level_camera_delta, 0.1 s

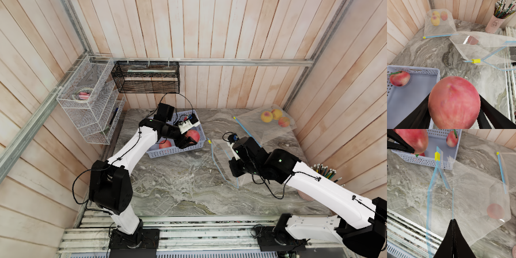R 169 647 354, -24 82 52, 90 -1 43, 1. L -2 656 487, 73 64 25, 33 -1 -94, 67. Camera 882, 1 77 63, 100 -1 0

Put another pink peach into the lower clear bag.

R500500500500500500499 L524458484504495480496
